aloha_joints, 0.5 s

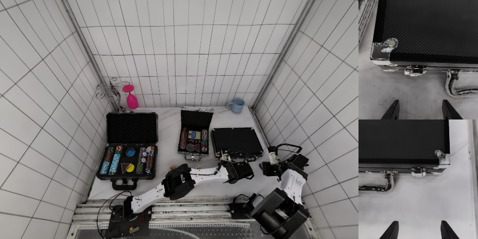R joints -49 60 35 -40 -27 -45, 204 -427 86, 57 2 -82, 3 -100 -1, 49. L joints -76 145 123 -46 -37 -73, 236 -220 42, 67 -16 -73, 0 -98 21, 49. Camera -117 56 888, 64 0 -77, -2 -100 -1
[-1.335, 2.527, 2.143, -0.798, -0.654, -1.278, 0.53, -0.859, 1.055, 0.605, -0.697, -0.478, -0.792, 0.53]

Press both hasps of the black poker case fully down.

[-1.381, 2.460, 2.191, -0.931, -0.647, -1.333, 0.54, -0.859, 1.055, 0.605, -0.697, -0.478, -0.792, 0.53]
